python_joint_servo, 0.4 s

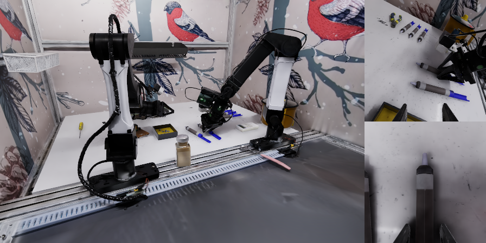R joints 54 88 34 -16 24 45, 220 -114 15, 50 3 -86, 7 -100 0, 37. L joints -18 94 33 25 59 10, 276 63 110, 12 -94 -31, -90 -24 37, 40. Camera -511 336 390, 85 -37 -37, -40 -92 0
right.servo_j([0.942, 1.539, 0.598, -0.285, 0.420, 0.789])
right.gripper.move(0.037)
left.servo_j([-0.308, 1.638, 0.572, 0.438, 1.037, 0.171])
left.gripper.move(0.040)

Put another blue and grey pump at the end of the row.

right.servo_j([0.942, 1.539, 0.597, -0.281, 0.420, 0.789])
right.gripper.move(0.000)
